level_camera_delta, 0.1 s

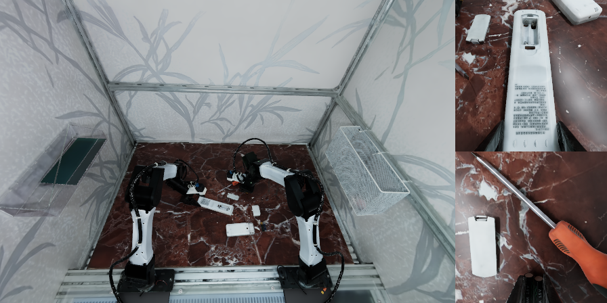R 115 873 518, -31 95 9, 28 0 96, 19. L -96 880 447, 73 64 -24, -29 -3 -96, 49. Camera 894, 3 75 66, 100 -5 0

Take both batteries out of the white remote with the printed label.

R500500500500500500497 L500500500500500500493
